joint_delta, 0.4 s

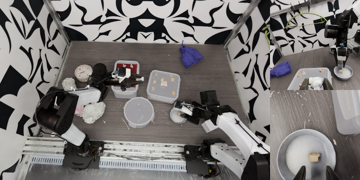R joints 8 59 27 -36 -23 -61, 193 -209 51, 27 43 -86, 94 -31 15, 27. L joints -20 93 39 61 67 10, 285 29 232, 2 -100 4, -97 -3 -25, 20. Camera -99 29 843, 47 3 -88, 5 -100 -1

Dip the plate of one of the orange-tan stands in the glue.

R511623544500502502501 L500500500500500500480
